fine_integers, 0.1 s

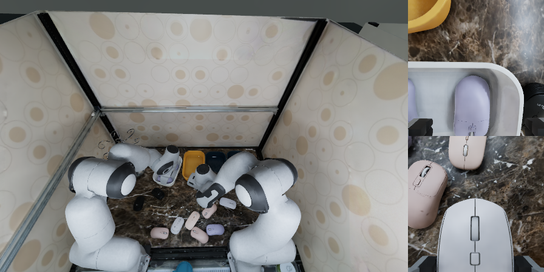R 338 -79 92, -1 0 -100, 44 90 -1, 59. L 456 153 100, -5 22 -97, -96 24 11, 78. Camera -91 -49 1128, 66 -4 -75, -3 -100 3
33773,-7909,9158,-7078,-30551,94,5874,45583,15335,9990,-18506,23971,3175,7800

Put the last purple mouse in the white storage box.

35958,-10626,11472,-10435,-29427,668,1855,41486,12705,10914,-19102,23931,3090,7800
